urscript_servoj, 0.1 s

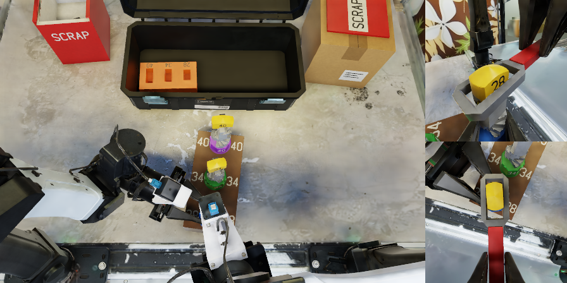R joints 100 90 80 -78 22 82, 15 -21 181, 37 9 -92, 29 -96 3, 16. L joints -42 96 16 58 73 24, 89 8 118, -44 -89 -11, -89 44 -6, 28. Camera 4 9 721, 35 -2 -94, -1 -100 2
servoj([1.7396, 1.5758, 1.3983, -1.3641, 0.3925, 1.4267]) # right
rq_move(211) # right
servoj([-0.7331, 1.6716, 0.2878, 1.0128, 1.2659, 0.4142]) # left
rq_move(179) # left

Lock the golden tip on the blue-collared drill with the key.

servoj([1.7417, 1.5845, 1.4123, -1.3622, 0.4004, 1.4790]) # right
rq_move(255) # right
servoj([-0.7324, 1.6850, 0.2825, 0.9353, 1.2334, 0.4452]) # left
rq_move(187) # left
